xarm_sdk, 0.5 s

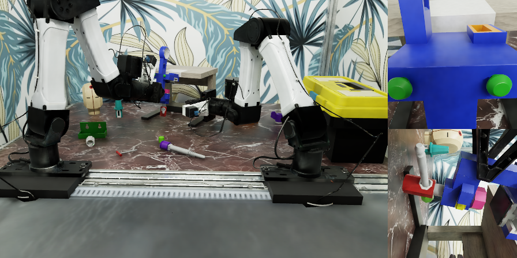R 393 -15 92, 51 86 0, 0 0 100, 2. L 392 90 125, 90 -37 -23, -38 -92 -2, 26. Camera -658 -73 354, 95 4 -32, 4 -100 0
right.set_servo_cartesian([393.1, -15.0, 92.0, 90.0, 0.2, 149.1])
right.set_gripper_position(16)
left.set_servo_cartesian([392.3, 89.6, 125.3, -174.5, -76.5, -27.7])
left.set_gripper_position(233)

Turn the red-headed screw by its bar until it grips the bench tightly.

right.set_gripper_position(9)
left.set_servo_cartesian([396.6, 86.4, 159.1, -175.8, -84.4, -26.9])
left.set_gripper_position(0)
